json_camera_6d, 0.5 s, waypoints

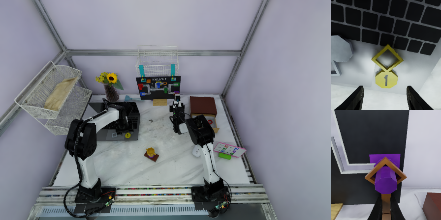R 79 -77 1031, -1 -81 58, 100 -2 0, 11. L -255 155 948, 0 63 78, 97 -18 15, 57. Camera 881, 1 -63 -78
{"right": {"position": [0.079, -0.077, 1.031], "rotation": [-0.013, -0.585, -0.811, 1.000, -0.016, -0.004], "gripper": 0.011}, "left": {"position": [-0.255, 0.155, 0.948], "rotation": [-0.233, -0.759, 0.608, 0.972, -0.180, 0.148], "gripper": 0.057}}

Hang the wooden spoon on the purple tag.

{"right": {"position": [0.079, -0.080, 1.031], "rotation": [-0.016, -0.590, -0.807, 1.000, -0.015, -0.009], "gripper": 0.000}, "left": {"position": [-0.255, 0.154, 0.948], "rotation": [-0.233, -0.759, 0.608, 0.972, -0.180, 0.148], "gripper": 0.058}}
